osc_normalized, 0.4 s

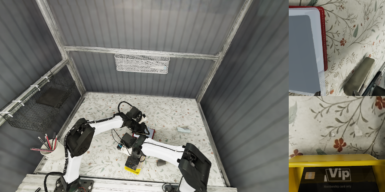R 154 -17 60, 5 17 -98, 96 -30 0, 95. L 307 -86 82, -9 -70 -70, -18 -68 71, 33. Camera -78 -69 843, 70 1 -71, 5 -100 3

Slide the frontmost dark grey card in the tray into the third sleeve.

[-0.002, -0.006, 0.001, 0.000, 0.000, 0.000, -1.00, -0.019, -0.065, -0.127, 0.000, 0.001, 0.003, 0.29]
